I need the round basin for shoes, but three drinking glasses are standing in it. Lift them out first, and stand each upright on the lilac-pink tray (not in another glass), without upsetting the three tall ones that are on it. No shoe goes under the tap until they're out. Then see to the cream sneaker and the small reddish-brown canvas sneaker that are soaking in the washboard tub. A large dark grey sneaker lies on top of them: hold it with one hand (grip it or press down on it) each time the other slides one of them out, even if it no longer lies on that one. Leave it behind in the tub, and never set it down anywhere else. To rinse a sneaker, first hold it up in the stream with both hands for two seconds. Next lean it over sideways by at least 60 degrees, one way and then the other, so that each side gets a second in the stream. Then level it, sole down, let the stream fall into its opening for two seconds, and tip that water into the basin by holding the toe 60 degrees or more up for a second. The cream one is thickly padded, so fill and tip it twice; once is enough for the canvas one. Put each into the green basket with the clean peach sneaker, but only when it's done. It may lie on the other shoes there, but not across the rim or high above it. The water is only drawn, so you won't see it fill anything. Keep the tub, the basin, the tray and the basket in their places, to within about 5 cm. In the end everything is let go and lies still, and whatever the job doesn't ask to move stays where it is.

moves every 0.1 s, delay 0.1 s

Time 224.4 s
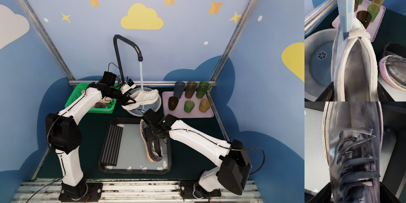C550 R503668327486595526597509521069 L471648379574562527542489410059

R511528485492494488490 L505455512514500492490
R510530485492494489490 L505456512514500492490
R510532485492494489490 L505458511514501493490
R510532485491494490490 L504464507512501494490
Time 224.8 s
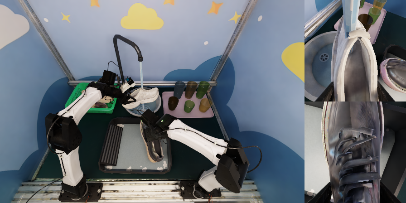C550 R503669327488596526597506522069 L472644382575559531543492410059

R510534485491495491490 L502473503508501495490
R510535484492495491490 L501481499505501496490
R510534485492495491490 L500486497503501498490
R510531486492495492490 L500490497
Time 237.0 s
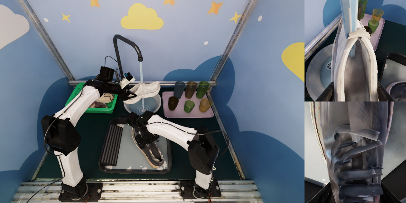C550 R496677320505600501585495553069 L473637382577554534542497409059

R501507499
R501505499
R501503500
R501502500
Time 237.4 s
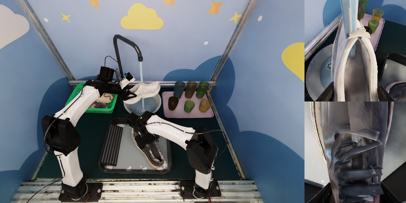C550 R496678320506600501585495553069 L473637382577554534542497409059

R500502499
R500502499
R501502499
R501502500
R501502500
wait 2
R500502499
hold
R501502499499500499528
R501501500499500499528
R501501499499500500524
R500497498
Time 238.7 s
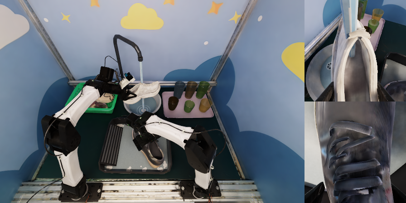C550 R496679320507600500585494553095 L473637382577554534542497409059

R500496498
R500496497
R500487498
R499478498
R499460503501501504500
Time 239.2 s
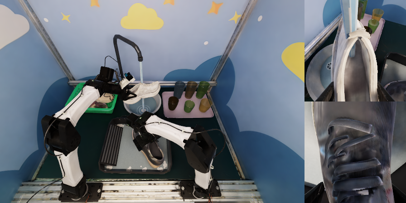C550 R497679320508600500585493553095 L473637382577554534542497409059

R497446508501502507500
R501445514501504511500
R507449518500506514500
R513460522499508518500
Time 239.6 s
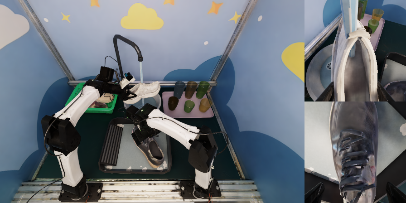C550 R495666323501600500586499550095 L473637382577554534542497409059

R512467526499509522500
R509472529500509525500
R504473532501509527500
R501476533502509529500
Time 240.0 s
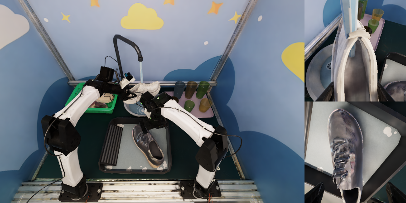C550 R502657333481598499591518536095 L473637382577554534542497409059

R500478535503508530500
R500479536503508530500
R499477538505508530500
R498476539505508531500
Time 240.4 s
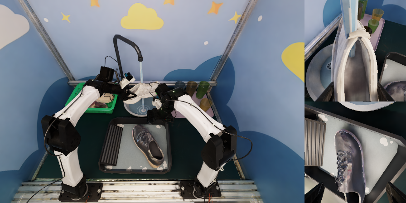C550 R506654344458591501589540523095 L473637382577554534542497409059

R499476539506508531500
R499475541506509531500
R500475542506509531500
R500475543505510531500
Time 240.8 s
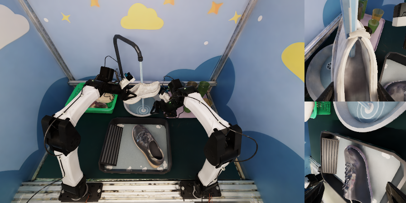C550 R509650355437577509578562513095 L473637382577554534542497409059

R501477543505510531500
R501480544504510531500
R502481545503510531500
R504481547504510530500
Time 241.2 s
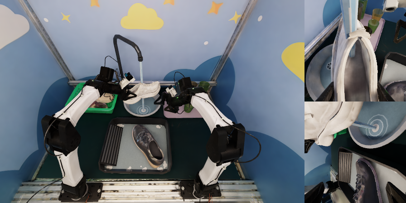C550 R512647365423561518563578504095 L473637382577554534542497409059

R505480547505510530500
R507480547505510530500
R508480547506510530500
R509480548507510530500
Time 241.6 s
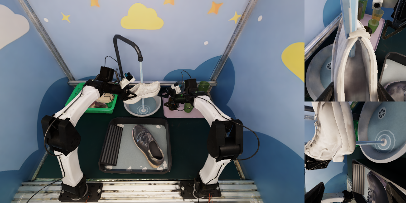C550 R515646377413540529541591495095 L473637382577554534542497409059

R510479548507510529500
R506477546508509527500
R502475543509508524500
R492475537510506519500
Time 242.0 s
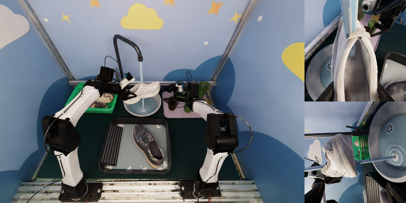C550 R517646392411516542513599488095 L473637382577554534542497409059

R485476532510505515500
R487476523510504510500
R482474519511502506500
R483475516511502504500
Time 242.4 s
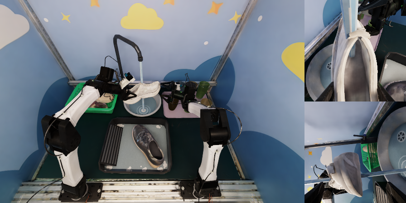C550 R513646399411507545501599488095 L473637382577554534542497409059

R484479516510502503500
R486486514508502502500
R488490512507502501500
R492489511507502501500
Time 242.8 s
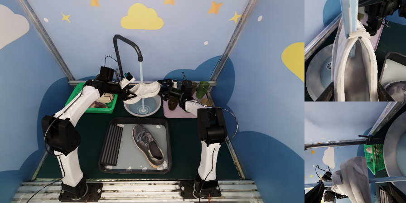C550 R509643402411504545500600491095 L473637382577554534542497409059

R492489510507501501500
R492490510506501501500
R491491510506501501500
R490492510505501501500
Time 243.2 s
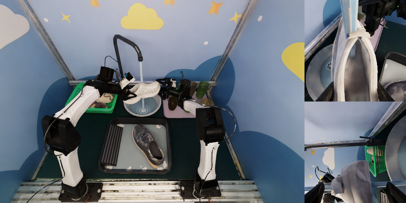C550 R507642403411503546500600492095 L473637382577554534542497409059

R492493508505501501495
R495493507505501501495
R497493506505501501492
R498493506505501501492
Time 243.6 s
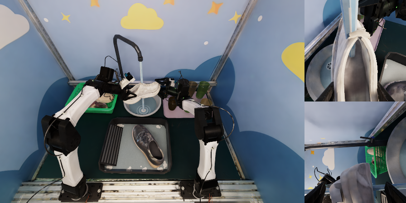C550 R505642404411503546500600492090 L473637382577554534542497409059

R498493505505501501492
R498492505505501501492
R498492504505500501492
R498492502505500501492
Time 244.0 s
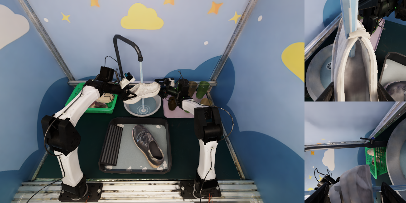C550 R505642405411502546499600494077 L473637382577554534542497409059

R499494501504500500492
R500497500502500500492
R500499500501500500492
R500500500500500500492
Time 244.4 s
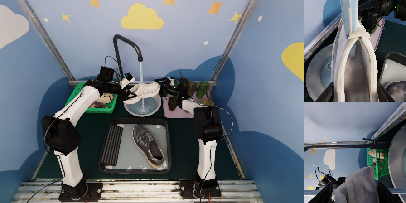C550 R505640405411501547499600496067 L473637382577554534542497409059

R500499499500500500492
R500499499500500500492
R500498499501499500492 L500501498
R500498499500499500492 L500502498
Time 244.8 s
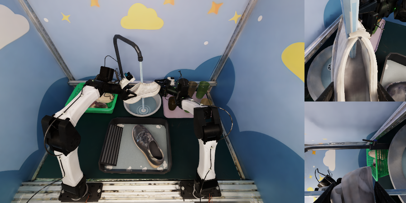C550 R505641406412501547499600496058 L473637383577553535542498409059

R500498499500500500495 L499502498
R500498499500500500492 L499501498
R500498499500499500495 L499501498
R500498499500500500495 L500501498
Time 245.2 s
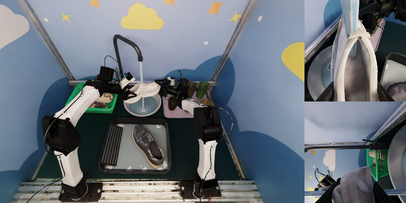C550 R505641406412501547499600496054 L473637383577553535542498409059

R500499499500500500506 L500501498
L500501498
L500501498
L500501498
L500501498
L499501498
hold
R500498499
R500498499
R500498499
R500498499
R500498499
R500498499
R500498500
